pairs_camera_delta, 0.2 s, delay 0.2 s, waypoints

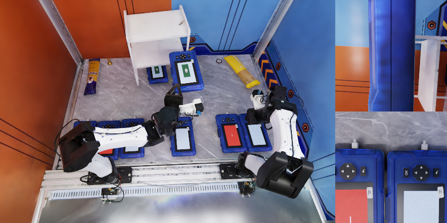R 396 30 879, -1 16 99, 100 -5 2, 41. L 39 -93 759, 21 -87 45, 5 47 88, 27. Camera 912, 0 -50 -87

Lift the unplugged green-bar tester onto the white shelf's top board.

R: rotation rx=+0.3 ry=-0.2 rz=+0.2 grip=-1 | L: position x=-40 y=-15 z=-26 rotation rx=-0.8 ry=-1.7 rz=+4.9 grip=-27
